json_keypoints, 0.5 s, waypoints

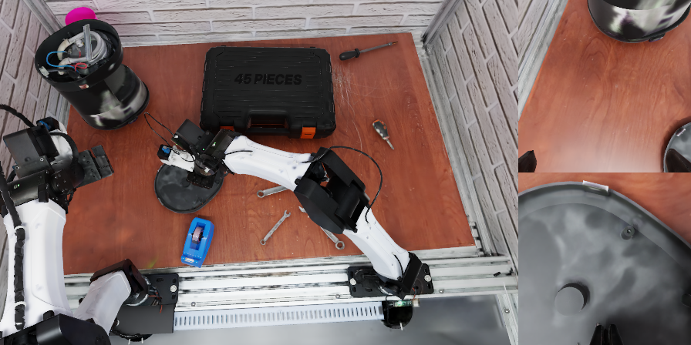R 292 171 26, 10 41 -91, 96 -26 -1, 4. L 268 404 165, 53 18 -83, 34 -94 1, 94. Camera -21 19 856, 35 -2 -94, -4 -100 1
{"right": {"points": [280.0, 121.6, 134.2, 280.6, 174.1, 25.7, 303.6, 167.8, 25.4]}, "left": {"points": [204.6, 381.9, 263.7, 287.9, 350.2, 165.1, 249.1, 457.6, 163.9]}}

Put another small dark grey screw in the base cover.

{"right": {"points": [279.8, 120.3, 137.0, 272.9, 174.5, 28.4, 310.7, 164.2, 28.0]}, "left": {"points": [204.7, 381.9, 263.8, 287.9, 350.1, 165.2, 249.1, 457.5, 163.9]}}
